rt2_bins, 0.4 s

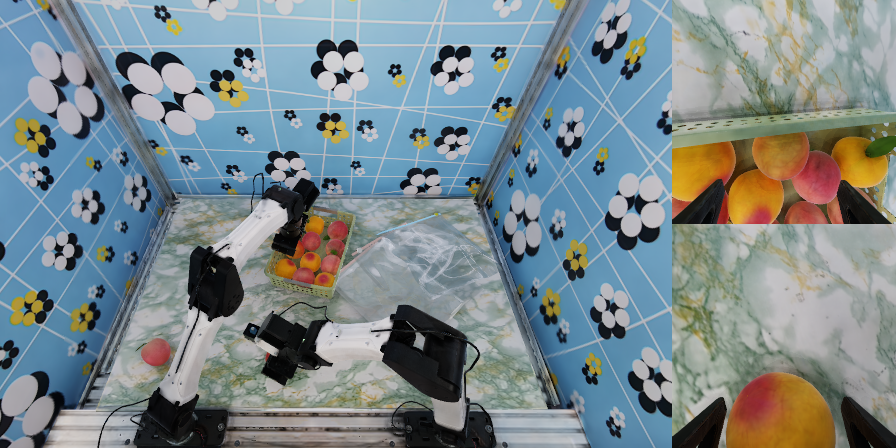R 157 103 36, 18 46 -87, 94 -35 0, 82. L 475 94 107, 28 15 -95, 93 -27 24, 82. Camera -118 -50 904, 63 1 -77, 1 -100 0

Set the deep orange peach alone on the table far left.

0 128 95 177 135 126 120 26 138 126 95 130 131 126 27
